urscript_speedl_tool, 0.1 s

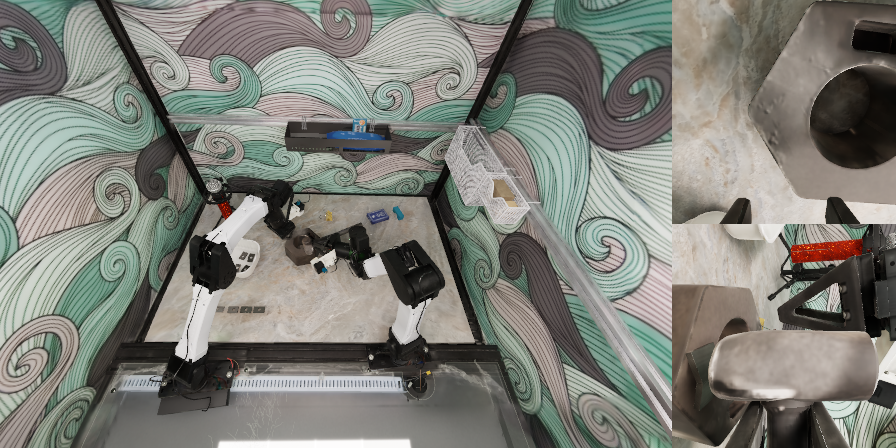R -51 746 512, -89 24 39, -17 -97 18, 20. L -172 764 569, 12 98 15, 75 1 -66, 41. Camera 882, 2 77 63, 100 -3 0

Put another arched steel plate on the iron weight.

speedl(in_tool([-0.001, 0.014, -0.001, 0.05, 0.01, -0.06]), a=5) # right
rq_move(255) # right
speedl(in_tool([0.000, -0.005, 0.000, 0.00, 0.00, -0.02]), a=5) # left
rq_move(140) # left
